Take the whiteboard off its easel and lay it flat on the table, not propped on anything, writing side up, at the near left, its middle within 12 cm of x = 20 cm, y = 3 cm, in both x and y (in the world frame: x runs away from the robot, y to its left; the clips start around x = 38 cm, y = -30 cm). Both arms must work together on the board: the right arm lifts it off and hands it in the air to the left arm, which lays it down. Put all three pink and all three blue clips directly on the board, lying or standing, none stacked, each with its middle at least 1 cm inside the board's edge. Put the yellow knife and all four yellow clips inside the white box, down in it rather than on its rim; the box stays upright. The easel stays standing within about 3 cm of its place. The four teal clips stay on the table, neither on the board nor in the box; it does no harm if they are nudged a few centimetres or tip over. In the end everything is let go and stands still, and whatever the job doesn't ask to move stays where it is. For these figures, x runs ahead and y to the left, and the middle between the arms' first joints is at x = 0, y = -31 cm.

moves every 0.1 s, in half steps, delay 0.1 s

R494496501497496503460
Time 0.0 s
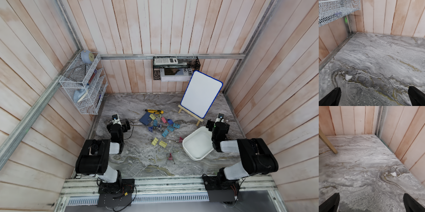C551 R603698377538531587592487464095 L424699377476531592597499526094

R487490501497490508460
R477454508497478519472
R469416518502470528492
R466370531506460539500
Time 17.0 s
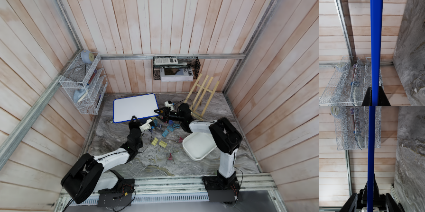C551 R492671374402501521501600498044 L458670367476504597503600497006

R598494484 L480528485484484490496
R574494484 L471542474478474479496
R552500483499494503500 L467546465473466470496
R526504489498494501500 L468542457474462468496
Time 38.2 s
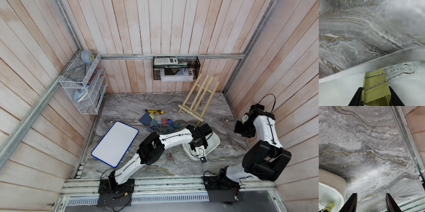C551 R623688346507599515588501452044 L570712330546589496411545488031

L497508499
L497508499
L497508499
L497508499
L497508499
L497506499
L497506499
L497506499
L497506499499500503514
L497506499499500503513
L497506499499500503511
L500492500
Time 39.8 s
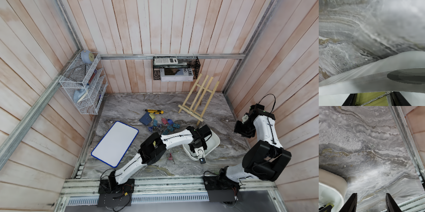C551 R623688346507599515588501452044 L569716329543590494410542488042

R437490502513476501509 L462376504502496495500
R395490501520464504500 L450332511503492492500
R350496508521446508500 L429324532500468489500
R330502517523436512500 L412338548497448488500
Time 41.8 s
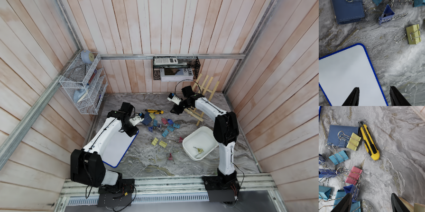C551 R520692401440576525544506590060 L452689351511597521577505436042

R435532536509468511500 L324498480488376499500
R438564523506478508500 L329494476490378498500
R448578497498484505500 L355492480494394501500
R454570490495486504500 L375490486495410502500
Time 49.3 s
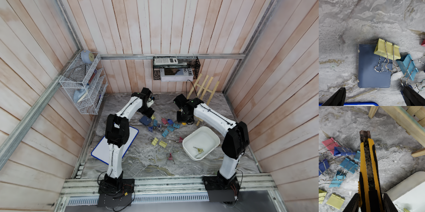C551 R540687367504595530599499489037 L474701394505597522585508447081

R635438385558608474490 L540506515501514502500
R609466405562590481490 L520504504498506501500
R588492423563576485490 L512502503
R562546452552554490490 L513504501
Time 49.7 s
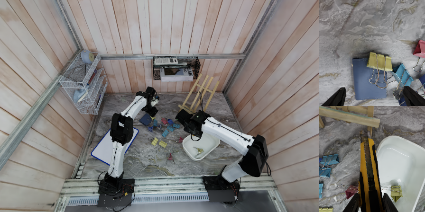C551 R554683347530586541584496446037 L479702397506597523581509442081

R540584473543536494490 L511506500
R528594494531522497490 L511506500
R512586508524512500490 L512506501
R506560517519506498490 L511504500
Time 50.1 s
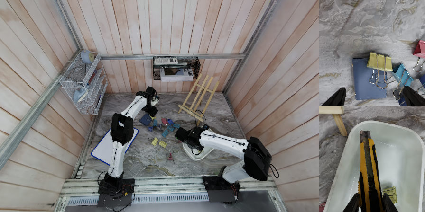C551 R561699339542579544574498433037 L479702397506597523581509441081

R507546515515502493490 L509502500
R510520513512502492490 L504500498
R513502509511500491490 L501498502
R515490509511500491514
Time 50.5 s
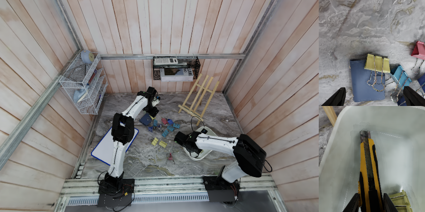C551 R561709339542579545573500431037 L481702397506597522580509441081

R517486508508500490507
R518486505508500488505
R519486503506500489500
R519486503506500489500
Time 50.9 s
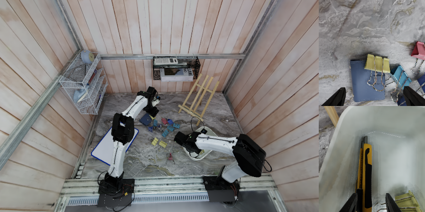C551 R561709339542578546573502431044 L481702397506597522580509441081

R518488501504500489500
R514492498503500492500
R510494498501500493500
R505496498
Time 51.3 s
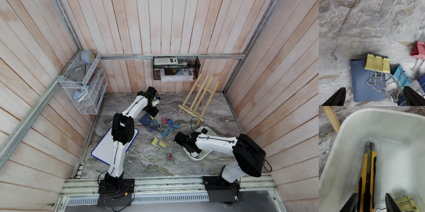C551 R563708340545575548573501431043 L481702397506597522580509441081

hold
hold
hold
hold
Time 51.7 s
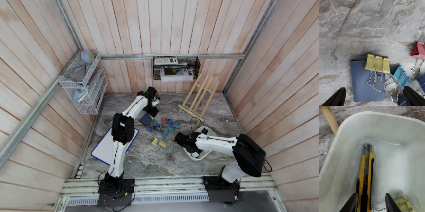C551 R563708340546574548573499431043 L481702397506597522580509441081

hold
R501482502497500499500 L506508499500502496500
R503464501494498496500 L512514501499506492500
R499432512490498498500 L514532507499504494500
R496410521488496499500 L514552511499504494500
R519422522475494503500 L513566509
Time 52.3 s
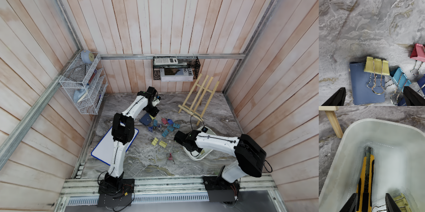C551 R562702341547574548573497432043 L482703398508597523579508440081

R548448514461494502500 L509568505
R579478504447492504500 L508556503497502497500
R585490499442488508500 L509544505
R586492501446482518500 L508534503
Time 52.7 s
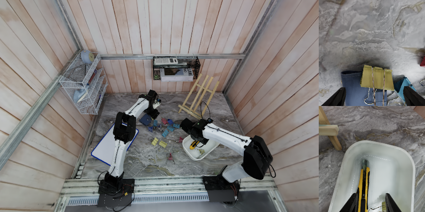C551 R571693345548581535571488431043 L482712399507597521579507439081

R581490501452478524500 L508528499
R576488503460474529500 L506520495
R571488507466472533500 L504518494
R568488511474470536500 L504516494
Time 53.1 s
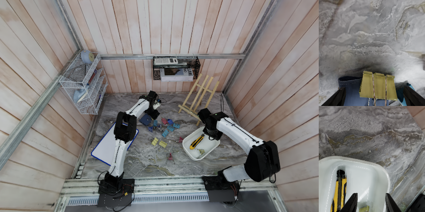C551 R589692345541590514572478435043 L483714400508597522579508439081

R569488513482468539500 L503516492
R570486515493466538500 L502516490
R574484517499464538500 L502516490
R575480521509464535500 L503512492
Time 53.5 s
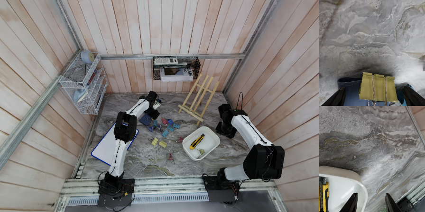C551 R605692344526597504578482441043 L483715400508597522579507439081

R580476526518464531500 L503504497
R571482525520468524500 L503504497
R562486527522472519500 L502502495
R539490528519478513500 L502502495
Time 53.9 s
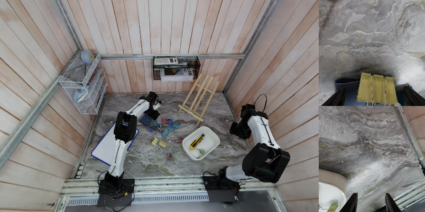C551 R620689343513599507584493445043 L483716400508597522579507439081

R522492530518484510500 L502500495
R509492531516488506500 L502500495
R505490531515492504500 L502500495
R505492531515494504500 L500500496
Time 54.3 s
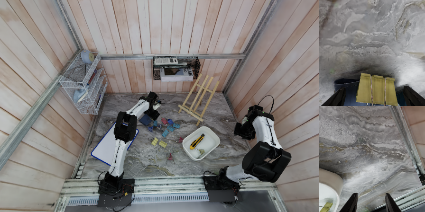C551 R623689342509599509587497450043 L483716400509597522579507439081

R507490530514496502500 L500500496
R507492530514496502500
R507492530514498502500
R505492526512498503500
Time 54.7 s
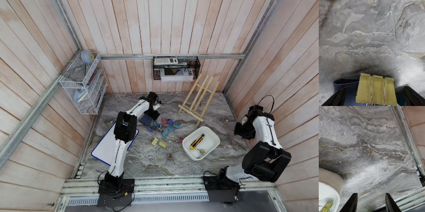C551 R623689343508599511587498451043 L483716400509597522579506439081

R504496518508498503500
R500498509
hold
hold
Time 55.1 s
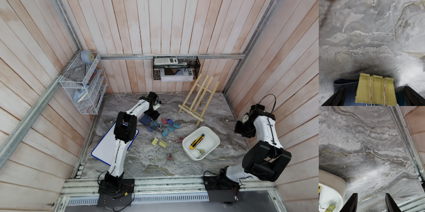C551 R624688346507599516588501452043 L483716400509597522579506439081

hold
hold
L500498500498500501460
L500498500498500501460
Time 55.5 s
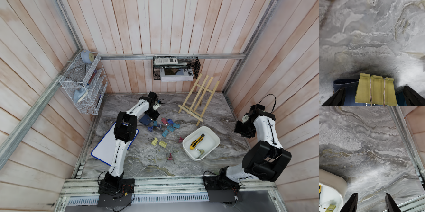C551 R624688346507599516588502452043 L483716400509597522579506439072

L500498496498500501460
L503500497499500503460
L502500499499500503460
L500500500499500503460
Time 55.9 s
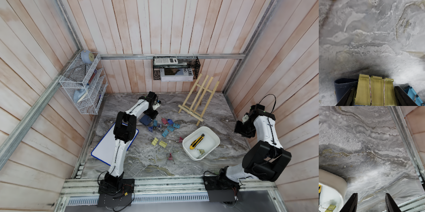C551 R624688346507599516588502452043 L483716400510597521579505439054

hold
L500500504
L499500507
L498500510
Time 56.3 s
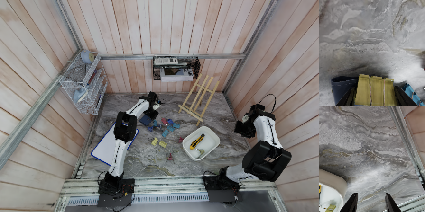C551 R624688346507599516588502452043 L483716398509598519579504438054

L499500512
L499500512
L498500510
L498500510
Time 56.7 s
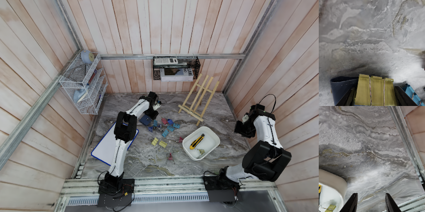C551 R624688346507599516588502452043 L483716398509598519579504438054

L497498508
L499498507
L499498507
L499498507
L501498506
L501500506
L501500506
L500500504
hold
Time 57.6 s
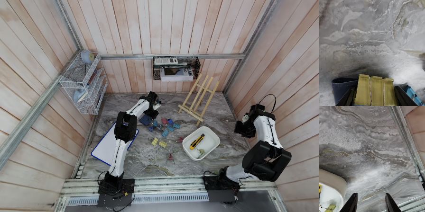C551 R624688346507599516588502452043 L483716399509598520579505438054

hold
hold
L498502496
L498500496
L498500496
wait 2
L495482485495500502490
L491466475491498504490
L491416471493498503490
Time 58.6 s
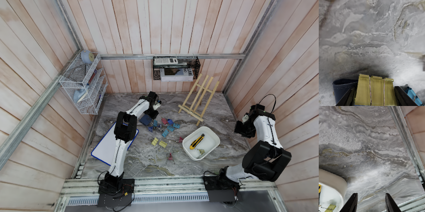C551 R624688346507599516588502452043 L483716400509597521579505439054

L494370472
L531356471507496497490
L562360463515496493490
L607404430514498492490
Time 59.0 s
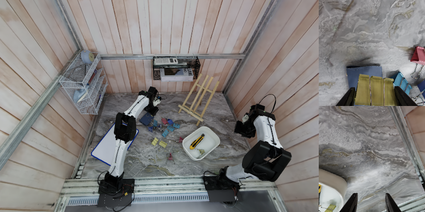C551 R624688346507599516588502452043 L484703398508598520579506439054

L640428415516500491490
L651450401515500489490
L650464400514498487490
L642470401513496485490
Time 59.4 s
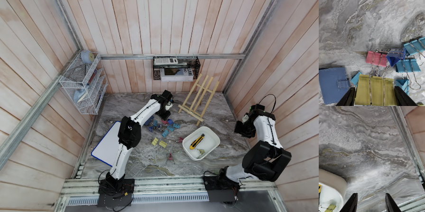C551 R624688346507599515588502452043 L504697386510597523576507436054

L637466405515494484490
L635460404516494482490
L636456402515494480490
L635460400513496476490
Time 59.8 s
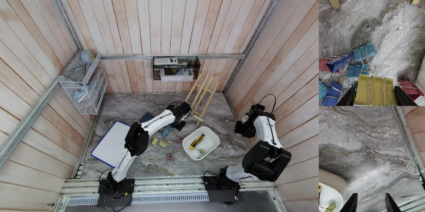C551 R624689346507599515588502452043 L531699365515596525573506432054

L636462402511496475490
L629474420510496474490
L618492436510496474490
L579534462507496481490
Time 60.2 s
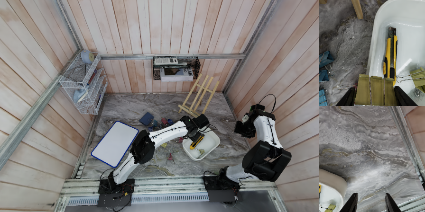C551 R624689346507599515588502452043 L553696346526592528570502429054

L552564483507496486490
L522576499505494491490
L503580507503494497490
L503552507504496498490
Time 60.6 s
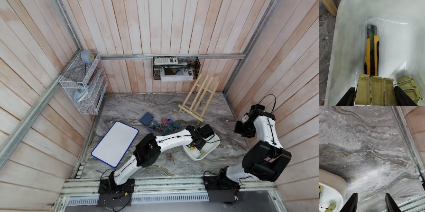C551 R624689346507599515588502452043 L560705340529591529570500428054

L506526508503496497490
L506504508505496496490
L503500507503496497490
L500502504
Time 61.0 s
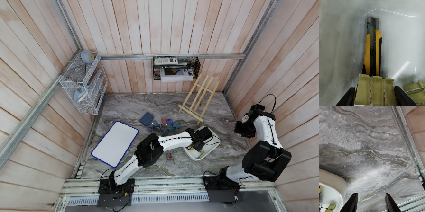C551 R624689346507599515588502452043 L560712341528591529570500429054

L498502505
L498500505
L498500505
hold
hold
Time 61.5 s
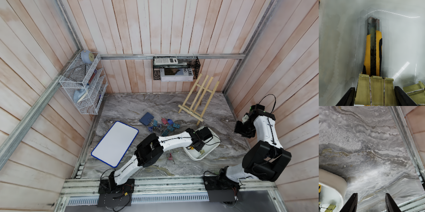C551 R624689346507599515588502452043 L560712341529591529571500429054

hold
hold
hold
L497500499500500500514
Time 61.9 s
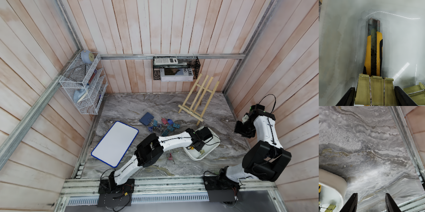C551 R624689346507599515588502452043 L560712341529591530571500430054

L497500499500500500508
L497500499500500500507
L502494499
L502492499
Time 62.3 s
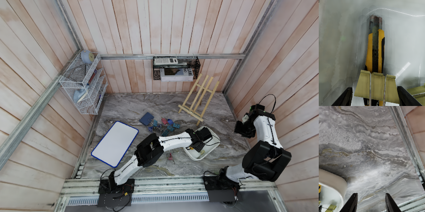C551 R624689346507599515588502452043 L560714341528591530571501430062

L503492501
L502492499
L493472494500500500500
L483452488499500503500
L469406475499504503500
L461358463501508502500
L443346456500528504500
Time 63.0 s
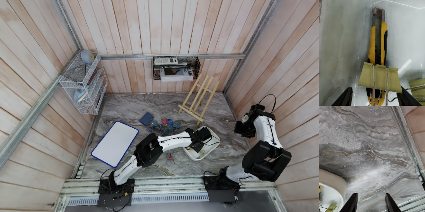C551 R624689346507599515588502452043 L556711340525593528571503430062

L426360448500546509500
L392422435493574523500
L361486424486594537500
L340532423480600544500
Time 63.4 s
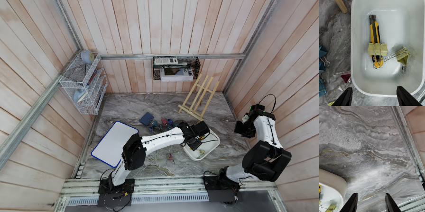C551 R624689346507599515588502452043 L548690335528592527560505420062

L338544428476602539500
L365534434475588527500
L392522441475574518500
L435510457482550508500
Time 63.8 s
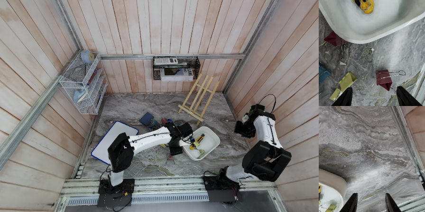C551 R624689346507599515588502452043 L520698325512599505517503401062

L460506470486532504500
L481500478489518500500
L490494483493512499500
L493490485492508497500
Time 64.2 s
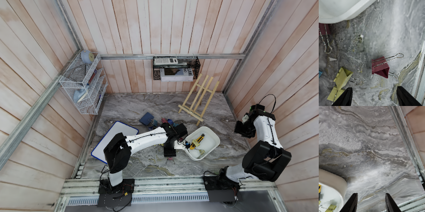C551 R624689346507599515588502452043 L514700322509600499502499400062

L493490485493506499500
L493490485493504499500
L493490485495504498500
L494490487495504498500
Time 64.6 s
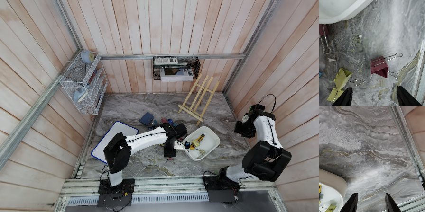C551 R624689346507599515588502452043 L514700322509600498501498400062

L496492491
L498498495
hold
hold
